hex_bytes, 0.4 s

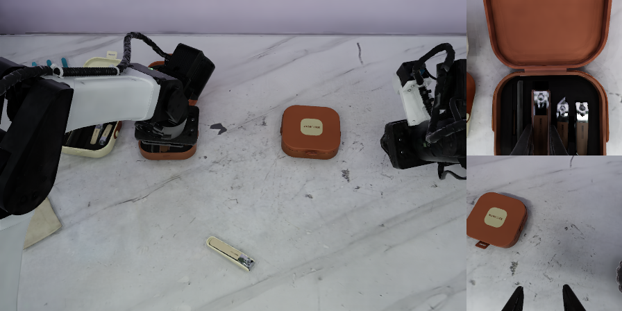R 262 616 484, -15 78 61, 97 0 24, 38. L -128 697 568, -16 87 47, 98 18 1, 17. Camera 724, -1 80 59, 100 1 0

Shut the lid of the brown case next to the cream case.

80080080080080080096990379E6B88188607C1A94
